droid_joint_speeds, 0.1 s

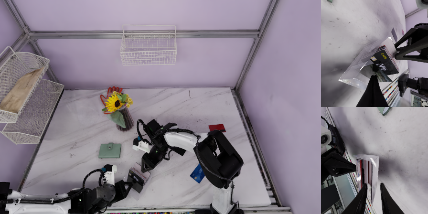R joints 40 106 69 -46 -36 -8, 197 -1 66, -33 51 -79, 67 -47 -58, 25. L joints -71 64 7 16 -19 -79, 130 67 45, 53 -59 -61, 5 -69 72, 0. Camera -115 -65 882, 63 -1 -78, -2 -100 0

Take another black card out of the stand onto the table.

[0.00, -0.01, -0.01, 0.00, 0.00, 0.00, 0.74, 0.01, -0.04, 0.00, -0.02, 0.01, 0.00, 1.00]
